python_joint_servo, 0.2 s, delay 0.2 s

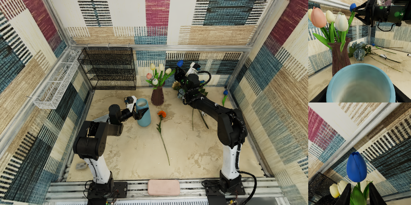R joints 22 118 92 32 9 44, 601 -102 315, 98 21 8, 20 -68 -70, 28. L joints -7 104 42 63 48 -1, 423 125 189, 57 -82 0, -82 -57 1, 77. Camera -115 65 884, 62 -1 -78, -2 -100 0
right.servo_j([0.378, 2.052, 1.602, 0.555, 0.157, 0.761])
right.gripper.move(0.028)
left.servo_j([-0.125, 1.816, 0.740, 1.096, 0.845, -0.010])
left.gripper.move(0.077)

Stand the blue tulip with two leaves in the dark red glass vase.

right.servo_j([0.394, 2.065, 1.584, 0.570, 0.126, 0.713])
right.gripper.move(0.050)
left.gripper.move(0.035)
